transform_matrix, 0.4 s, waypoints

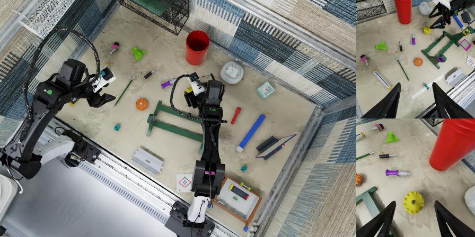R 486 -11 99, 34 62 -70, 88 -48 0, 76. L 263 248 243, 47 -38 -79, -50 -86 12, 61. Camera 163 -126 1189, 16 9 -98, 53 -85 0
right matrix: 0.338 0.876 0.344 0.486 0.615 -0.482 0.624 -0.011 0.712 0.000 -0.702 0.099; gripper: 0.076
left matrix: 0.726 -0.500 0.472 0.263 -0.341 -0.858 -0.385 0.248 0.598 0.118 -0.793 0.243; gripper: 0.061

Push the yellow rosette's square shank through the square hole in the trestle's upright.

right matrix: 0.335 0.880 0.336 0.487 0.621 -0.474 0.624 -0.006 0.708 0.000 -0.706 0.088
left matrix: 0.726 -0.502 0.469 0.263 -0.345 -0.857 -0.383 0.249 0.595 0.116 -0.796 0.243; gripper: 0.060
